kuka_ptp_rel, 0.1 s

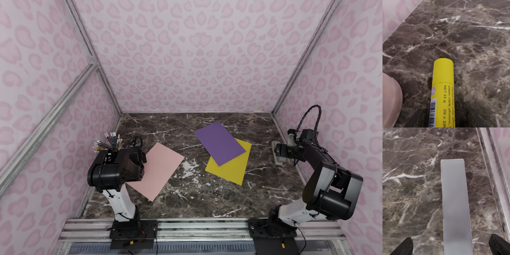R joints -29 88 55 -26 -10 -15, 346 -457 97, 53 -8 -85, -17 -99 -1, 75. L joints 3 105 26 46 -19 -2, 385 384 17, 76 37 -53, 36 -92 -14, 46. Camera -114 64 847, 65 -2 -76, -1 -100 1

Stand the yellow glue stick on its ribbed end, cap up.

R: PTP_REL {A1 -0.04, A2 -0.03, A3 -0.18, A4 0.23, A5 0.01, A6 -0.06}
L: GRIP(45.4)
